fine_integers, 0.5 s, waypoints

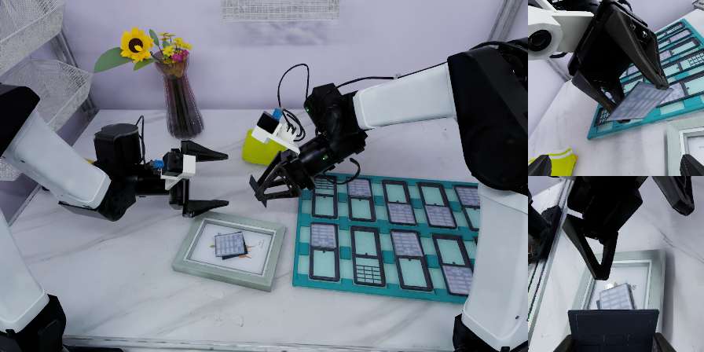R 285 -1 123, -24 84 -49, 91 2 -41, 47. L 299 79 131, 14 -99 -10, -85 -7 -53, 85. Camera -148 -32 558, 73 5 -68, 5 -100 -2
28542,-79,12299,-16500,-13349,-4846,4660,29908,7875,13104,10770,-16650,16309,8479

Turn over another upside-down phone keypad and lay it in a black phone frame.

29045,-390,13253,-15686,-9571,-5351,4258,30387,5569,14277,7364,-17511,17439,8528
